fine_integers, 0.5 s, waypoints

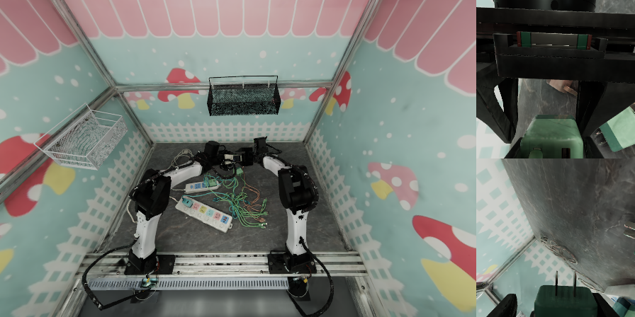R 516 -75 112, 44 73 -52, -74 -4 -67, 57. L 499 -55 118, 50 -71 -49, -75 -7 -66, 41. Camera -58 -76 795, 63 0 -77, -1 -100 0
51630,-7545,11195,-17485,12018,792,5730,49934,-5467,11841,16385,-21100,15553,4054

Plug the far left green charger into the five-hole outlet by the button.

49591,-11605,14580,-21986,7993,-2487,5752,50849,-1256,12505,19047,-19438,14648,0
